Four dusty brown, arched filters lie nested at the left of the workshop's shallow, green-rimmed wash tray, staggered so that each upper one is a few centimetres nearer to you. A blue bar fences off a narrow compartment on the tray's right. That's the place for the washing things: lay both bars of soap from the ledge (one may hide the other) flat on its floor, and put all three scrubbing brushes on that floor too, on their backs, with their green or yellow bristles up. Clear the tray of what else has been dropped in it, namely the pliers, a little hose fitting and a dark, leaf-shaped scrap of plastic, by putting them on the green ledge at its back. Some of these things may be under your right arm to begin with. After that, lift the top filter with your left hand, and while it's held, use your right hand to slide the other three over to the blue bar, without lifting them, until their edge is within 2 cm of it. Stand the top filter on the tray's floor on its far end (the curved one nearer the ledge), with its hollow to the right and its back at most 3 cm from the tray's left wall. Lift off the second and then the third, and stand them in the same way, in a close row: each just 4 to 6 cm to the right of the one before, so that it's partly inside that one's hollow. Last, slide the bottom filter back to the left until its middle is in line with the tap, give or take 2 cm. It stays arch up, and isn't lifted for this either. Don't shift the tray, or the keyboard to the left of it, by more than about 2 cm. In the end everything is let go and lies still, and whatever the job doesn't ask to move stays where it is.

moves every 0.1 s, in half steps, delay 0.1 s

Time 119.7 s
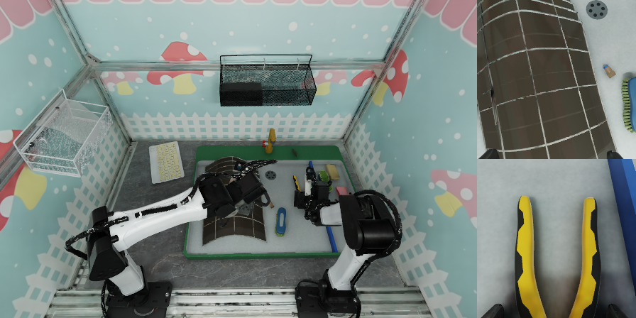C550 R576716379499564576600502500072 L502666345512581558598500480072

R501500514
R501500512
R501500512
R501502512
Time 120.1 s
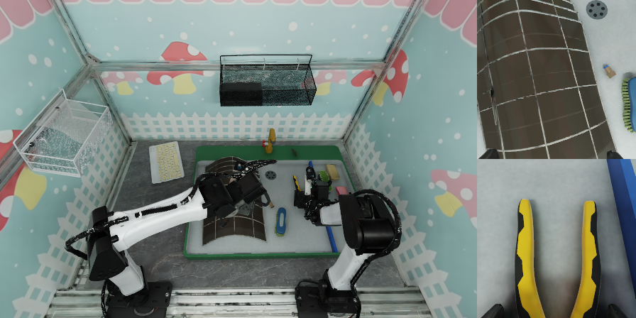C550 R576716380499564577600502501072 L502666345512581558598500480072

R500502510
R501502504
hold
hold
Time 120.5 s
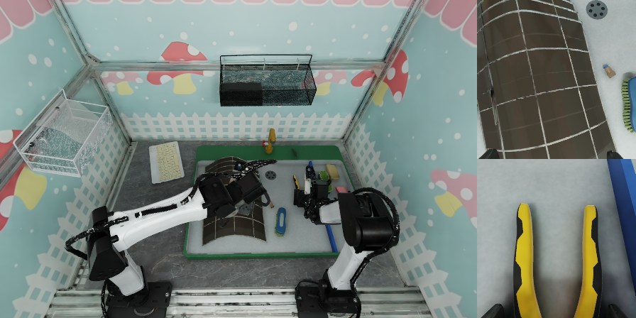C550 R576716381499564577600502501072 L502666345512581558598500480072

hold
R500500500500500500492 L500500502500500500492
R500500500500500500492 L500500500500500500492
R500500500500500500484
R500500500500500500484
R500500500500500500484
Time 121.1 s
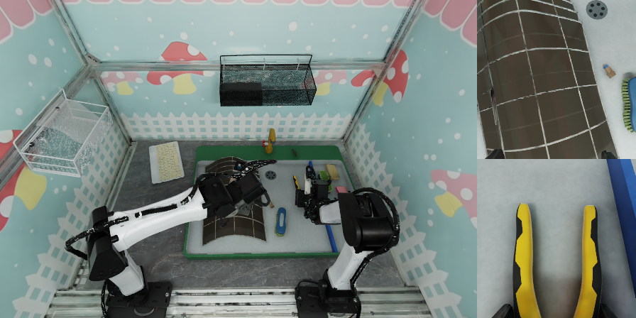C550 R576716381499564577600502500052 L502666345512581558598500480064

R498500500500500500484
R500500500500500498484
R500502498500500498484
R500502498500500498492
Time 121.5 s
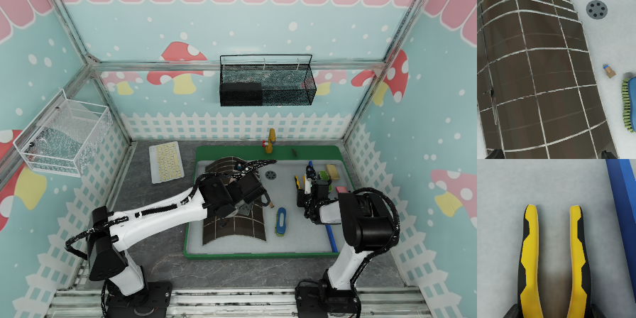C550 R576716381498563577600502501046 L502666345512581558598500480064

R500500498500500500492
R500470500500500500492
R502440502
R500414502500502500490
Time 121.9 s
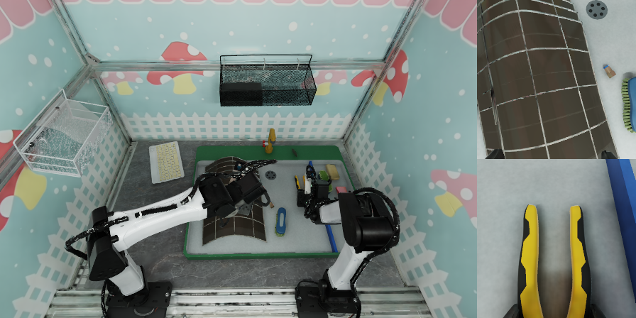C550 R576716381498565576600502500046 L502666345512581558598500480064

R511404522507514503490
R520410543511526506490
R532440554512540510490
R541462557511550512490
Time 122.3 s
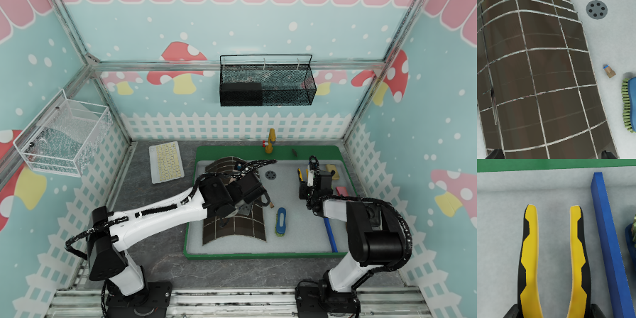C550 R578704385504563578600504492046 L502666345512581558598500480064

R542474561513556512490
R543478564513558514490
R545470566515560513490
R550462569519560512490
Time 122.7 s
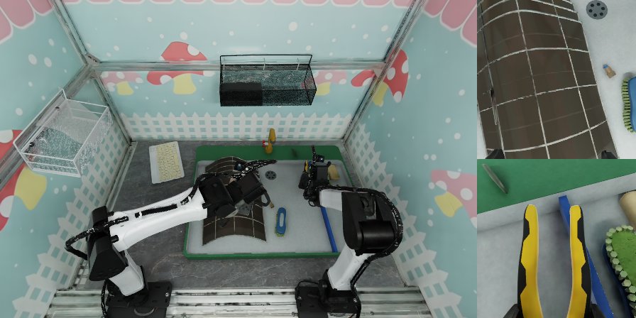C550 R583704394519562576594510468046 L502666345512581558598500480064

R551460567519562512490
R550464563519562512490
R548470559517562513490 L525516494497498497500
R547472555517562511490 L551532489495496495500
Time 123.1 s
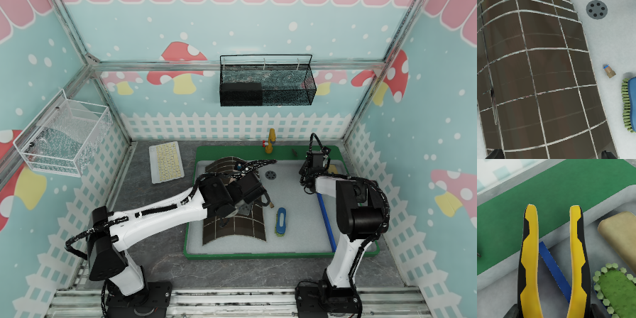C550 R588701405534559573584517448046 L502666345512581558598500480064

R536476535512548508490 L551532491495496495500
R538474533512548508490 L566542492494496493500
R540474534512550508490 L570540493495494489500
R533474532511542506490 L562528495497494488500
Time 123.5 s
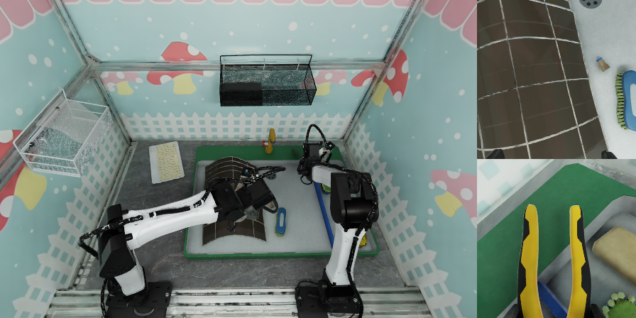C550 R593700414547559566567524430046 L509672343512582555598499480064

R536476533511544506490 L570532491497494486500
R539478530510550506490 L574536490495494487500
R537478527509542504490 L564530494495494489500
R538478526509546504490 L570536493495494489500
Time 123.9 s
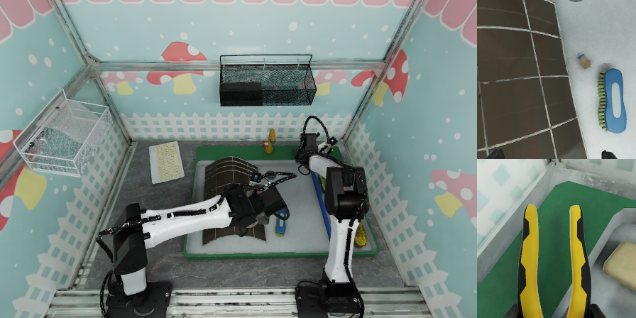C550 R596699421554558560554531422046 L517677341515583554598495481064

R544480521507550505490 L572542491495494489500
R537480521507542503490 L562532493496494491500
R536484515505544503490 L565538490494494491500
R540490506502544502490 L563538490494494491500
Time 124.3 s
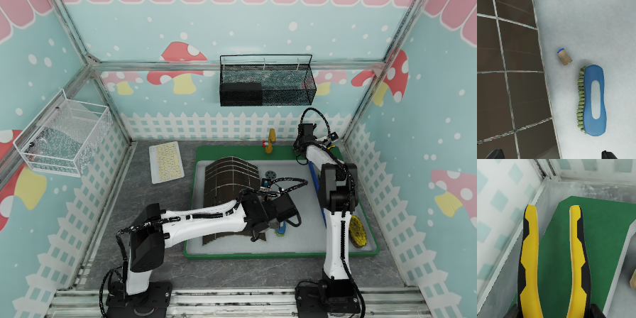C550 R598698429561559553539537415046 L526682339517583553598491483064

R541488510502542500490 L560536493496494491500
R537506492500534498490 L551536491496496493500
R534520478495526495490 L541532493497496495500
R529524473494520493490 L538524496497496495500
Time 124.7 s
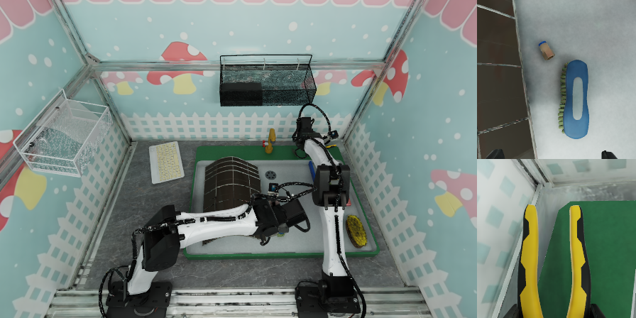C550 R600699434565560546525540412046 L534686338518584552598488485064

R525518482498516492490 L534522499497496495500
R522506489502514491490 L530520498497496497500
R523500491502512491490 L526522496
R523500493502512491490 L524522497498498498500
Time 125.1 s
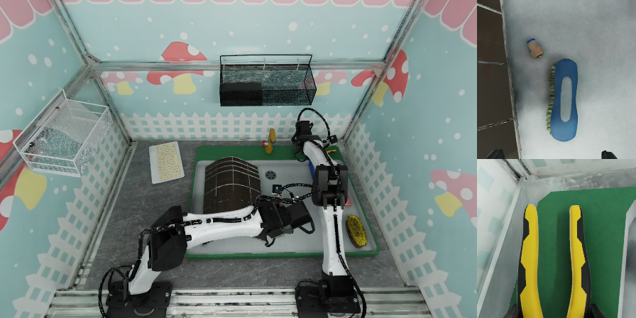C550 R601705432566562542522538410046 L538688337520583552598485486064

R523504493502512491490 L521524495
R523504495504512491490 L522524497498498498500
R523496495504512489490 L520520498
R523496495504510491490 L516518499
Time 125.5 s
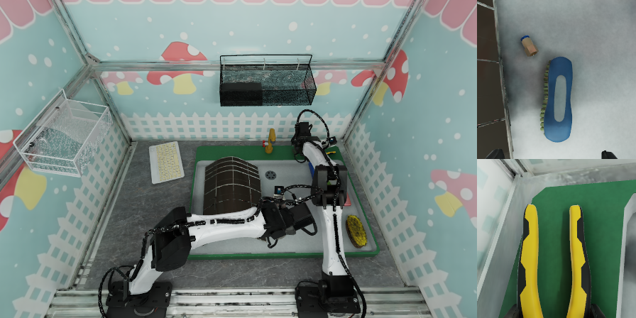C550 R601706432567562541521538410046 L539689337520584551598485486064

R523496495502510491490 L514514499
R521496493502510491490 L512514499
R521496493502510491490 L512514499
R521496493502510491490 L512516499
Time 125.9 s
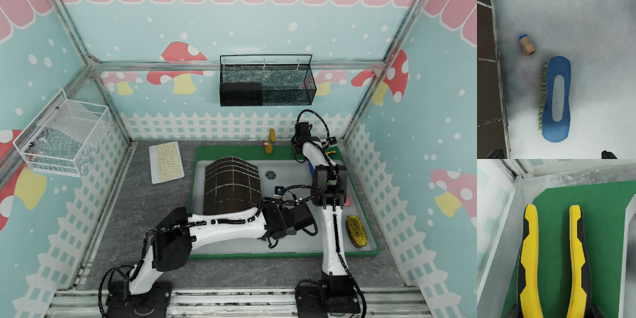C550 R601706433567561542520539410046 L540689337520584551598484487064

R521496493500508492490 L510514500
R517496492501506494490 L506510499
R513496495499504496490
R505496497
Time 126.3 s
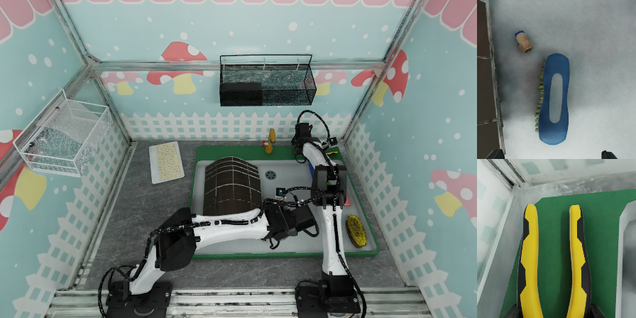C550 R604706432570559540519539410046 L541692336520584551598485487064

R498496498
R492496500
R492496500
R492496500
R494496499
R494496499
R498496498
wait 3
R498498498500500500516
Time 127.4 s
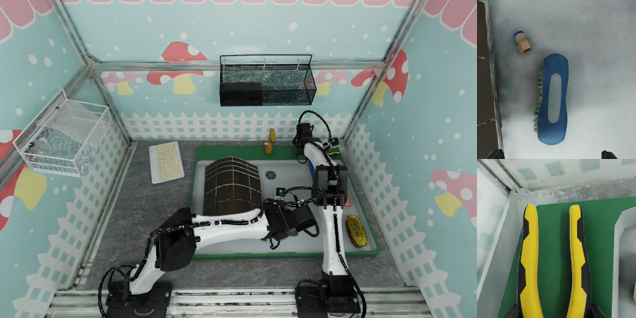C550 R605706432571558539518538409046 L541692336520584551598484487064

R498498498500500500516
R500498498500500500512
R497502497
R497502497
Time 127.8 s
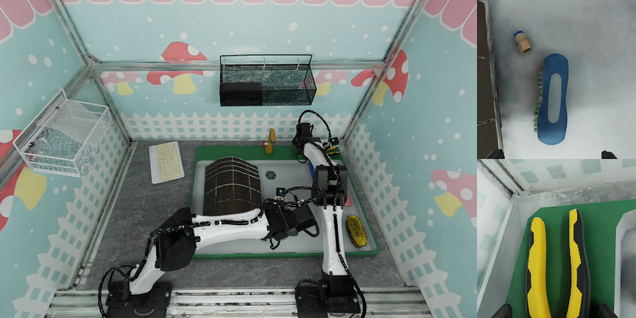C550 R605706432572557539518539410060 L541692336520584551598484487064

R497502497
R499474488
R501446477499496504500
R503432477
R501424475506486511500
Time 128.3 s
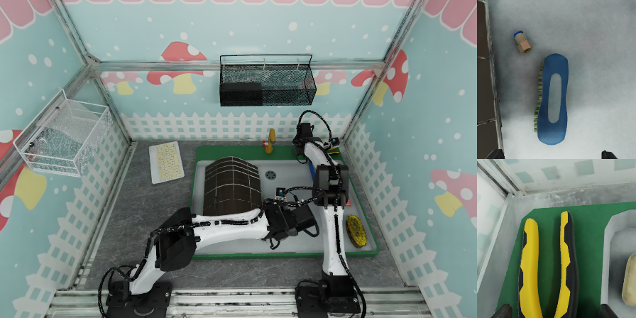C550 R605704429572559537518537409061 L541692336520584551598484487064

R500434473510476516500
R503454465509466521500
R507460476513460524500
R501462487518458525500 L509520521500502508500
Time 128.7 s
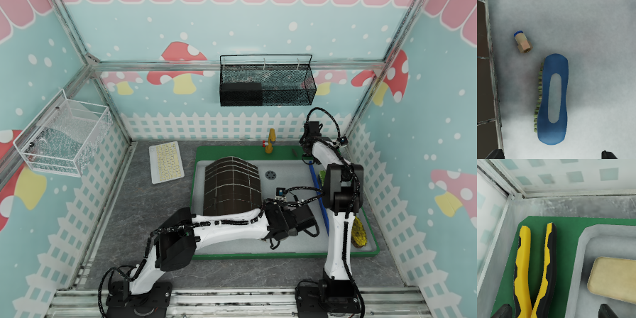C550 R606694418562565544524537410061 L541692336520584551598484487064

R495462495518456525500 L517542539499504515500
R487468507517462521500 L516550544498504519500
R485468507517462521500 L504568548497504525500
R487472505516462519500 L496566548498504527500
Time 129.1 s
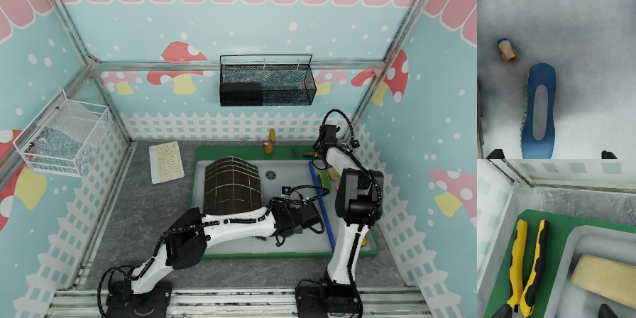C550 R607690413547569554532544416061 L546697341517585551598489486064

R489474498514464517500 L500558545497506523500
R492474508515472513500 L494540530498506519500
R490472512517474511500 L489538523497504515500
R486476513514476509500 L487536517499502513500
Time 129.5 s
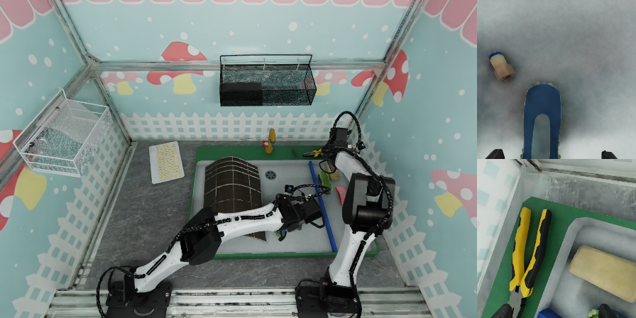C550 R608689409537571559536548420061 L548703346512586550599495485064

R490478508512478508500 L492538518498502509500
R494474510514480507500 L492540518498502509500
R496474511513482505500 L492534520499500506500
R496476511513484505500 L496530519
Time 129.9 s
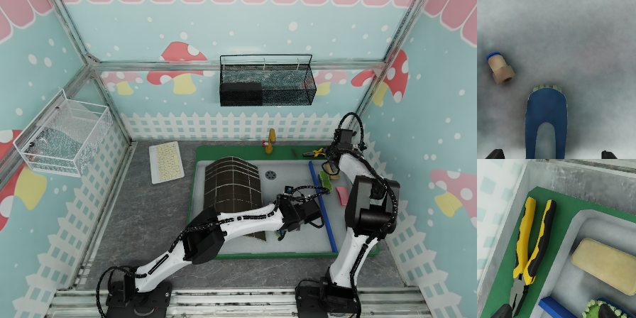C550 R607688407529572563540551423061 L547707348510586549599498484064

R497476513513484505500 L498530517
R494478511513484505500 L498530517
R496478511513484503500 L496528517
R497478515513488501500 L493524516
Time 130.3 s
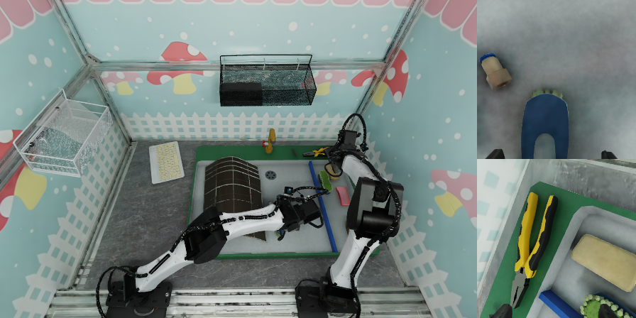C550 R607688406524573564541553425061 L548710349510586550599498484064

R496478517513490501500 L493520514
R496478519512492499500 L490520512
R498480519512492499500 L490522510497500507500
R498480519512492499500 L490520510497500507500
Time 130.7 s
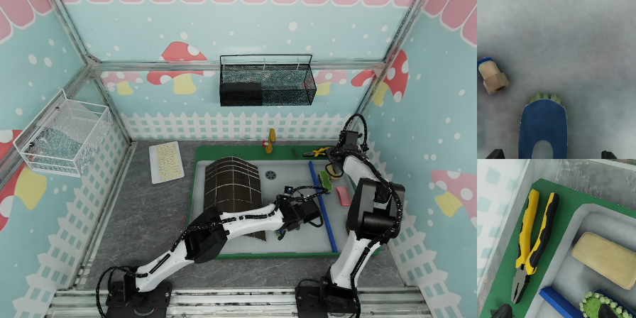C550 R606687406523572565542553426061 L548710349510586550599498484064

R499482516510494500500 L490518510
R501486512506496499500 L489514506
R501492506 L493506504
R501494504
